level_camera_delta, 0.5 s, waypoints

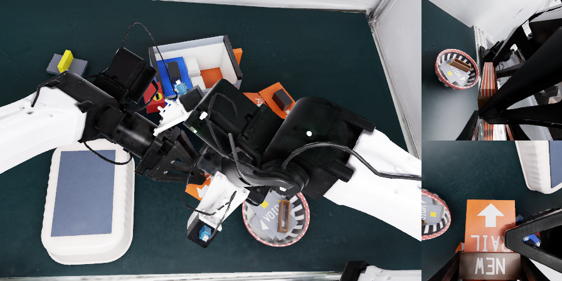R 63 511 198, -19 94 28, -86 -29 42, 59. L 27 525 196, 86 29 -43, -13 -69 -72, 25. Camera 714, 8 90 44, 100 -9 0

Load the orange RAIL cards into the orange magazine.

R500501499500500500459 L501506499500500500475
